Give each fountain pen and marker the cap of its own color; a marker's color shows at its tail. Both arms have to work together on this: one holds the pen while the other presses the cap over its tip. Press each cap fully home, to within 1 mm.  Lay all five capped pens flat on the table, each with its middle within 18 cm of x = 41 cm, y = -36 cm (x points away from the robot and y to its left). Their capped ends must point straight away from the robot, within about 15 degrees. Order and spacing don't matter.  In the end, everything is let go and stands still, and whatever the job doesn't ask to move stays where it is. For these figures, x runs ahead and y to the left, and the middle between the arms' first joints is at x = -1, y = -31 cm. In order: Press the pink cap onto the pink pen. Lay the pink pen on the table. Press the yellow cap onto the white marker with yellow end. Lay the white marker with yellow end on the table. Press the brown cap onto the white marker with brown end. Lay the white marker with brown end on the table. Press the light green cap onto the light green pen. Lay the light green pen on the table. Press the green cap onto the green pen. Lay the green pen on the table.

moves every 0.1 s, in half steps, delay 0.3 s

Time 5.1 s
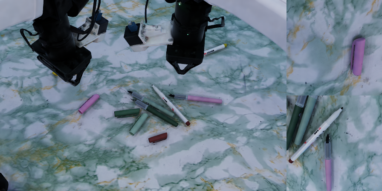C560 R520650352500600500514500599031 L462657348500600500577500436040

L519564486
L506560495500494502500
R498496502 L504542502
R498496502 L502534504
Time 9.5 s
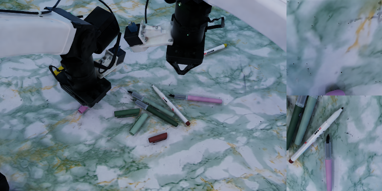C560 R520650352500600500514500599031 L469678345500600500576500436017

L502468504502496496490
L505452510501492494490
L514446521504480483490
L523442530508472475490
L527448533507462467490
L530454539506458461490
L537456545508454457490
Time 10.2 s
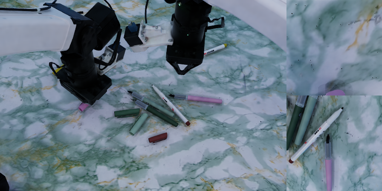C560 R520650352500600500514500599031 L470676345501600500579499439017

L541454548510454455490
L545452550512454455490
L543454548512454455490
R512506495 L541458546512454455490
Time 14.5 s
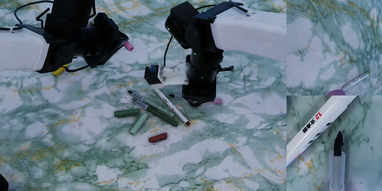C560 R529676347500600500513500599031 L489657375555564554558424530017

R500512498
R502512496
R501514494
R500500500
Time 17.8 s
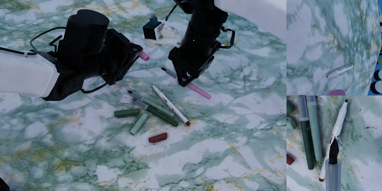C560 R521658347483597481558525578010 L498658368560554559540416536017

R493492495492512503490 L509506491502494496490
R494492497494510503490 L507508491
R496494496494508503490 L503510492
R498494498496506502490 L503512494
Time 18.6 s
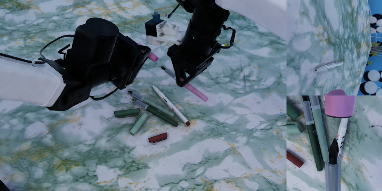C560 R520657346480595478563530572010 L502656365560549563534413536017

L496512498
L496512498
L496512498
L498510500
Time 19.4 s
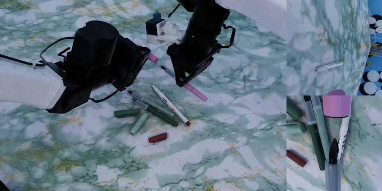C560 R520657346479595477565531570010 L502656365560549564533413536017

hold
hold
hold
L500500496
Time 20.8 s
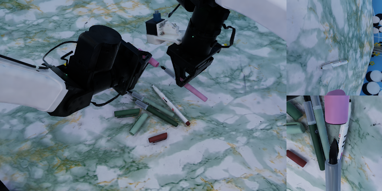C560 R520657346479595477565531570010 L502658363559550563534413537017

L500492500
hold
hold
hold
hold
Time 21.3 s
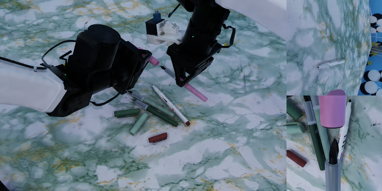C560 R520657346479595477565531570010 L502657363559549564533413536017

hold
hold
hold
hold
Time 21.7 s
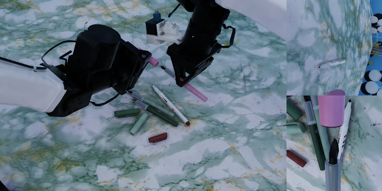C560 R520657346479595477565531570010 L502657363559549564533413536017

L504498498
L508496495
L511496493
L511496493
L513496491
L519498486
L522498482
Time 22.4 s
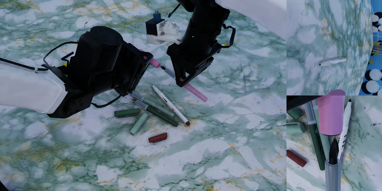C560 R520657346479595477565531570010 L503657362559550564534413536017

R498500504 L526498479
R499500506 L528500477
R501500506 L524500482
R504500504 L521500484
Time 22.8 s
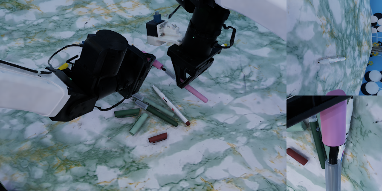C560 R520657345479595475565532569010 L506657360559549564533413536017

R504500504 L523502484
R504500504 L525502484
R504500504 L525502484
R486498525513500507490 L535500472495510494490
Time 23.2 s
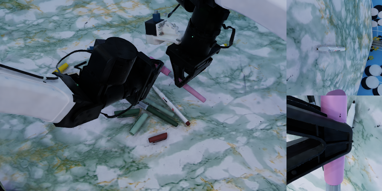C560 R519657345478594476564533569010 L509657356559549564534413536017

R466494547524500516490 L550498459493522491490
R448486567533500525490 L563494444491534489490
R428478589544500534490 L577490426488544485490
R419472598548500539490 L584488417488548483490
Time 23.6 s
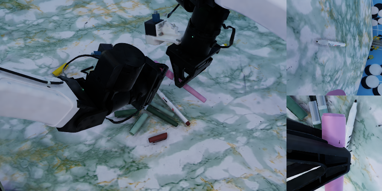C560 R519656345478594475563533570010 L511656354559549564533413536017

R414466609552498543490 L590486411486554481490
R416468609552498543490 L588486411488552481490
R416468609552498543490 L588486411488552481490
R434476587541500532490 L572490433490542485490
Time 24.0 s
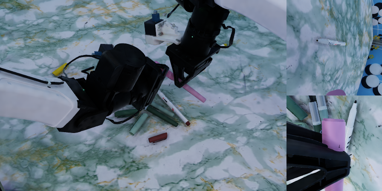C560 R519656345478594476564533570010 L511656354559549564533413536017

R449484569535500525490 L559494448493532487490
R456488563530500521490 L554494455493528489490
R467492551524500518490 L545496463495524490490
R476494541519500512490 L537498472495518492490
R481496532517500508490 L532498479497516494490
R487498527513500507490 L528500483497512494490
R490500521511500505490 L525500488498510496490
R492500519509500505490 L521500490498508496490
R497500514506500503490 L519502492498506496490
R501502510504502502490 L516502496500504498490
R504502504502502498490 L510502501500502498490
R506502501 L508504503500500500490
R506502501 L508504501
R506502503 L510502501
R506502503 L510504501
R506502503 L510504501
R504502504 L510504501
R504502504 L508502499
L508500499
L506500497
L506498499
R500496500 L504496500
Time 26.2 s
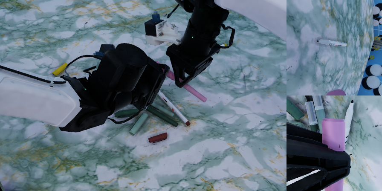C560 R520657346479595476564532570010 L512657354558550564533413537017

R500494500 L504494500
R500494500 L502494500
R500496500 L502496502
hold
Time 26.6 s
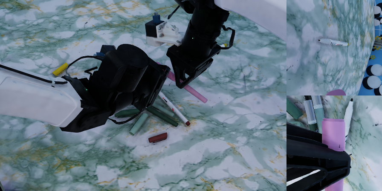C560 R520657345479595476564531570010 L512657354558550564534413537017

hold
hold
hold
hold
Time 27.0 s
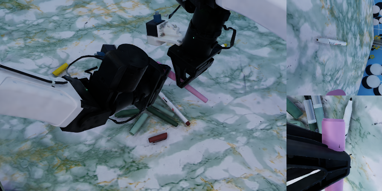C560 R520657345479595477564531570010 L512657354559549564533413536017

L498500500500500500519
L498500500500500500519
L498500500500500500516
R499498488496496498490 L496502500
R497498486494494499490 L496504500
R499498486494494499490 L496504500
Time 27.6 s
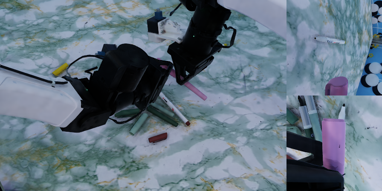C560 R520657348478595480566530569010 L513656354560549564533413536034

R499498490496494500490 L489498495
R497498494 L485494489
R496498496 L469486475498502502500
R496498498 L454480462498502504500
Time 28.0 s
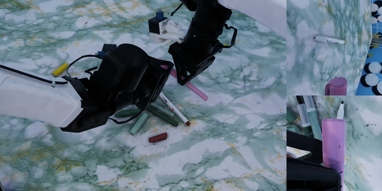C560 R521657347479595478566530569010 L513656354560549564533413536034

R503502506500504500490 L442490465497512514500
R511504511500510498490 L439502474496520522500
R533512527501524494490 L439522488493530533500
R552520541505536489490 L432540499492536543500
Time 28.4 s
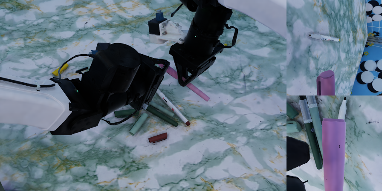C560 R521657346479595478565530570010 L509650351561546564532411533034

R572526553507546485490 L436546498492542545500
R580532558506552481490 L445538495492548543500
R556524543507538485490 L465520487495540531500
R557524545509540485490 L467516487495540529500
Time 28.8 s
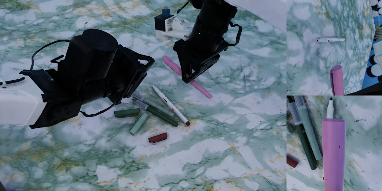C560 R527658350480596480574528562010 L499652353561556556549418529034

R563530546506542483490 L461518488495542531500
R552526537505536485490 L463514494495532527500
R560530542506540483490 L459518494495534529500
R567536548506544481490 L455528490491540533500
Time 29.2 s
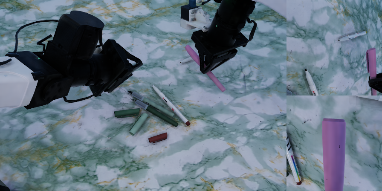C560 R535660357482598487586522547010 L494653354562565544564426519034

R556534539504538483490 L459530490491532527500
R564540542502542484490 L455530492491534529500
R569544547502544482490 L452530487491538531500
R554540541502536484490 L461524490491530527500
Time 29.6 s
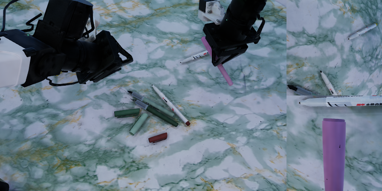C560 R544661363486599493594516531010 L488653357559572537575434508034

R561538548504540483490 L453524491491532529500
R566534554508544483490 L450526487489538531500
R555530547509536485490 L457524488488530525500
R552538543507534485490 L451524489489532527500
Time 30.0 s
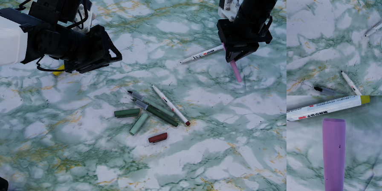C560 R553665368491599495599510514010 L484654358554579529583444496034

R548544539505532485490 L446524485487536531500
R536552535505526487490 L439524494487540535500
R527556526505518489490 L431524495490544539500
R520548518503512494490 L427526489488544541500
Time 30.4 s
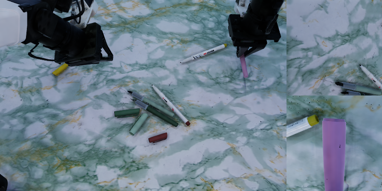C560 R559668373495600498600505499010 L478655361548586520588455483034

R517546510501510494490 L424528485488546543500
R517540504499508494490 L424526487486544544500
R516536500497508494490 L422526488486544546500
R516532498497506494490 L424524487486542544500
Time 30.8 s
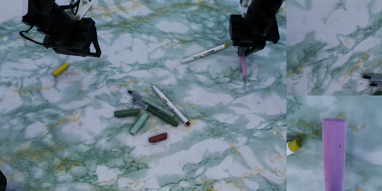C560 R561672376497600501600504494010 L470657365536593513589471464034

R516530498497506494490 L428522485486540540500
R516530498497506494490 L436518482487532533500
R516532498497506494490 L444516483487526529500
R514528499497506494490 L450514483486520525500
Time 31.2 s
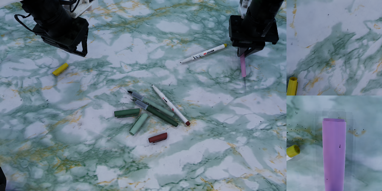C560 R561672376496600501600504494010 L463658367522597508584485448034

R510516501500504496490 L456512484486518523500
R504504502 L458512484486514521500
L462512482486512517500
L462512482486510517500
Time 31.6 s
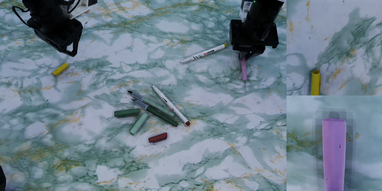C560 R562676376498600499600501492010 L458659368511599506577495437034

L462512484486510517500
L468510483487506513500
L474510480487504511500
L478510476487500507500
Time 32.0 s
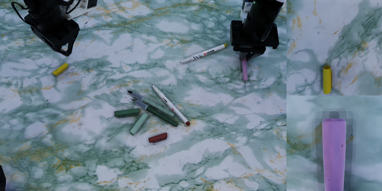C560 R563677376500600500600500491010 L455660369505600505572500431034

L480510476487498507500
L482510476486496505500
L482510476486496505500
L486508479488496505500
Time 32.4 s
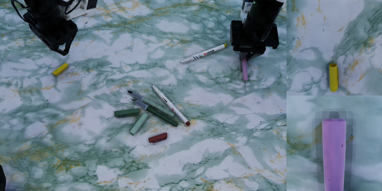C560 R563677376500600500600500491010 L453660370502600506570503428034

L490508483490498503500
L495506488494498503500
L497502494
hold
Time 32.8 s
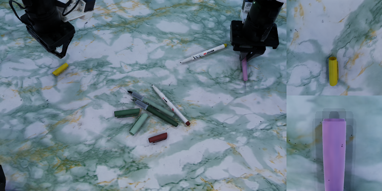C560 R563677376500600500600500491010 L451661368500600502570501429035

hold
hold
hold
L496512498
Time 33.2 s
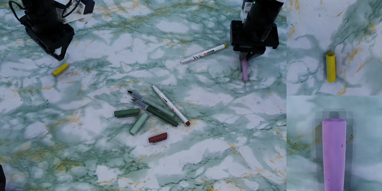C560 R563677376500600500600500491010 L451661367499600500571500429035

L490524497
L488544497
L490552503
L495552511
L502536516506502497500
L504530518508502497500
L504526518508502497500
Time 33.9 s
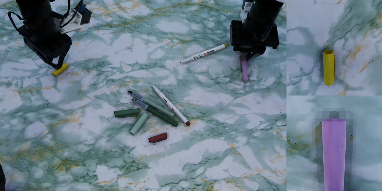C560 R563677376500600500600500491010 L448669364498600496572499431035

L503528512506502497500
L503526510
L503522510
L503518510506502497500
